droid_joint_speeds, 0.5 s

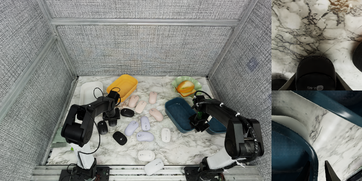R joints 1 91 56 -61 1 60, 235 -305 53, -10 -2 -99, -86 -51 10, 25. L joints -16 105 63 -39 -4 -24, 331 220 19, 15 2 -99, 14 -99 0, 60. Camera -130 69 881, 63 -1 -77, 0 -100 1

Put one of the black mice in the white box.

[-0.01, -0.08, 0.30, -0.36, 0.00, -0.02, 0.72, 0.00, -0.15, 0.34, -0.49, 0.00, 0.00, 0.58]
